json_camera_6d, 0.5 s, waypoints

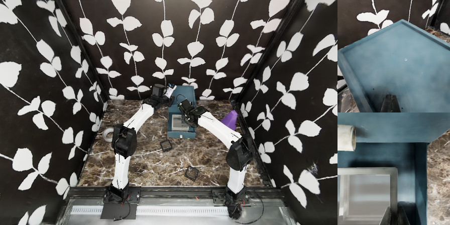R 125 63 895, 2 19 98, 100 3 -3, 8. L 29 -102 941, 59 -22 78, 74 53 -41, 0. Camera 907, 1 -62 -78
{"right": {"position": [0.125, 0.063, 0.895], "rotation": [0.037, -0.981, 0.188, 0.999, 0.032, -0.029], "gripper": 0.008}, "left": {"position": [0.029, -0.102, 0.941], "rotation": [0.321, -0.818, -0.477, 0.743, 0.530, -0.409], "gripper": 0.000}}

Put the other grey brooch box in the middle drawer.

{"right": {"position": [0.124, 0.085, 0.929], "rotation": [0.034, -0.981, 0.193, 0.999, 0.028, -0.030], "gripper": 0.000}, "left": {"position": [0.024, -0.081, 0.957], "rotation": [0.347, -0.849, -0.399, 0.749, 0.507, -0.426], "gripper": 0.000}}
